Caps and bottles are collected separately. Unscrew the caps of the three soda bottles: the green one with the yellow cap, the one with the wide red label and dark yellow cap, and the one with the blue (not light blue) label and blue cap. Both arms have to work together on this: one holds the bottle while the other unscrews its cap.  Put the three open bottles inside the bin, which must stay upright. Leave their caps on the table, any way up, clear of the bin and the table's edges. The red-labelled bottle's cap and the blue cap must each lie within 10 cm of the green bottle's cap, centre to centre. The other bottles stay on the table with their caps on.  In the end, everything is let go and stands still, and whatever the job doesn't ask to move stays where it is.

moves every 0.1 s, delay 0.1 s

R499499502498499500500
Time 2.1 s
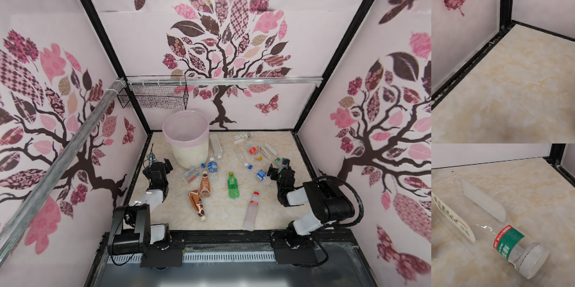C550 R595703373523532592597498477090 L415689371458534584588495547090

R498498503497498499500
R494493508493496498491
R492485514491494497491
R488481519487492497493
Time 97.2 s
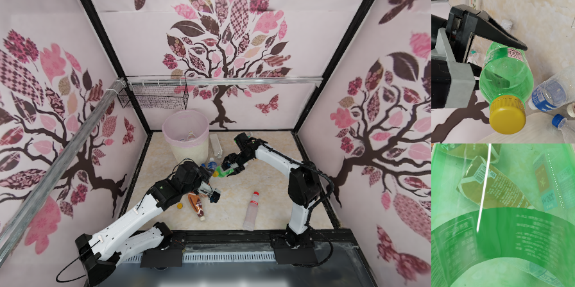C550 R512688356435575488451470581057 L495664336556561556455579459052

L512502516503498498500
L510498514504498498500
L507502512502499499500
L504503509502499500500
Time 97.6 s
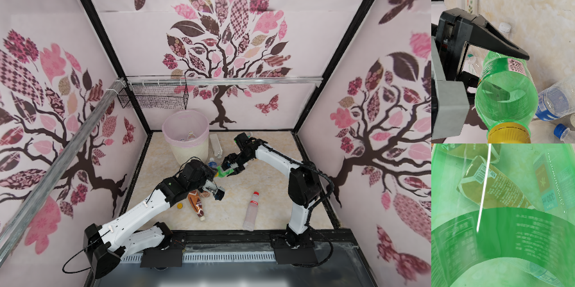C550 R512688356435575488451470582057 L499667339556561556455579458052

L503502508502499500492
L502501507502499500492
L502499507502499499495
L501498506
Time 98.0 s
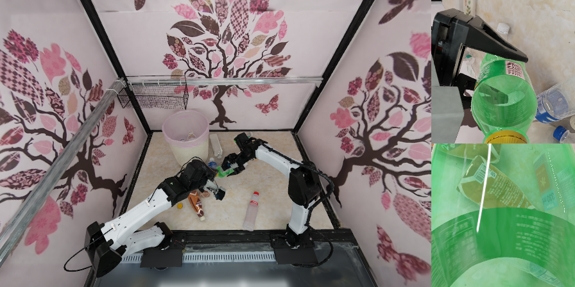C550 R512688356435575488451470582057 L499668340556562556455579458045

L501498506
L501498506
L502498505502499500473
L501499504501499500473
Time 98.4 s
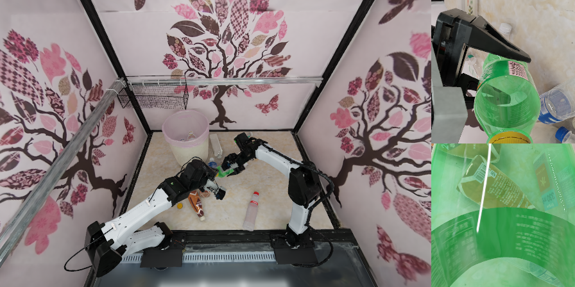C550 R512688357435575488451470582057 L500668340556561556456579458039

L500499502501499500485
L499497502501499500490
L500498502501499500490
L500498502501499500490
L500497502
L500497502
L499497501488485486490
L500497501474472472490
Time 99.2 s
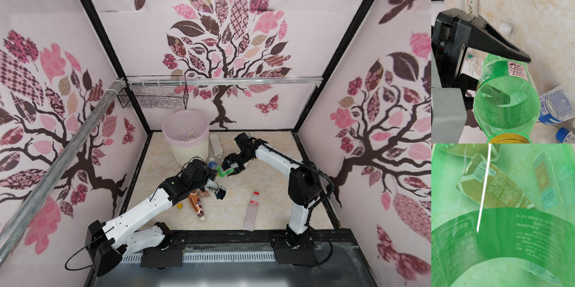C550 R512688357435575489451470582057 L500668341556561556456579457028

L499497501463459460490
L499497500457453454490
L499497500453450450490
L498498500452449449490
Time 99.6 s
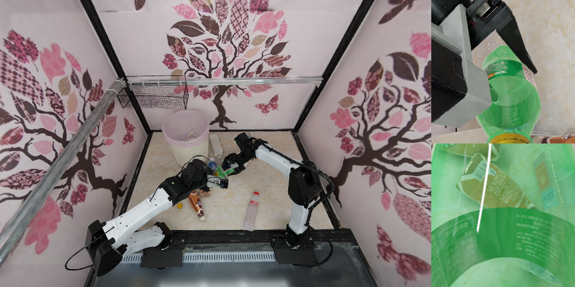C550 R513688357435575489451470581057 L500668341556560557502567426028

L498498499451449449490
R499498500 L499498498451449449490
L499498498451449448490
L498498498451449448490
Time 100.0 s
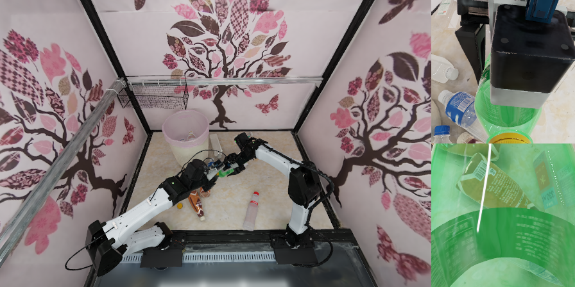C550 R513688357435575489451470581057 L500668341556560557563515424028

R499498500 L499498497451449448490
R498498499 L499498496451450448490
R497497498 L499498496464464462490
R497497498 L499497495477478476490
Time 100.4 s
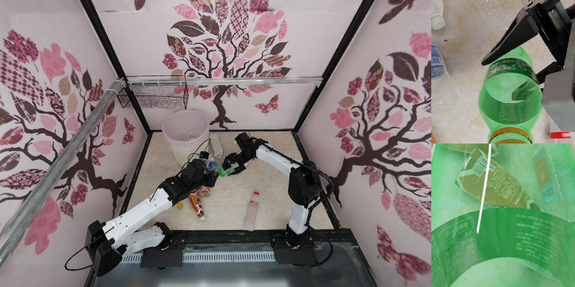C550 R513688358436576489451470582057 L500668342555560559583454469028

R497497498 L497495493488490487490
R497498498 L495493491493496493490
R497498498 L495492490496499496490
R499498500 L494492489
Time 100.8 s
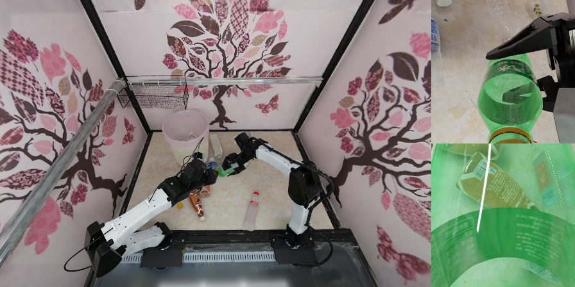C550 R513688357435575488451470581057 L499667341555560559578439489028

R501499502 L495493492
R502500503 L497494493
R502500503 L498495494
R502500503 L498496494
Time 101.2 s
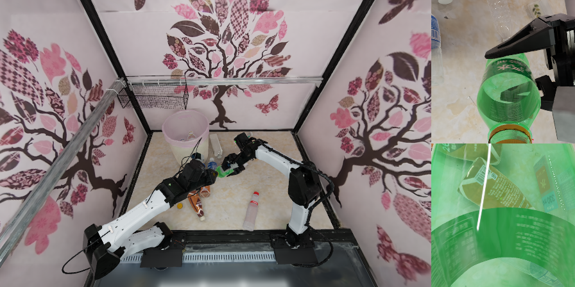C550 R512688356434575488450470581057 L498666340555559559578438490028

R502500503 L498496494
R501500503 L498496494
R501500502 L498496495
R501500502 L499497496
R501500502 L499499498
hold
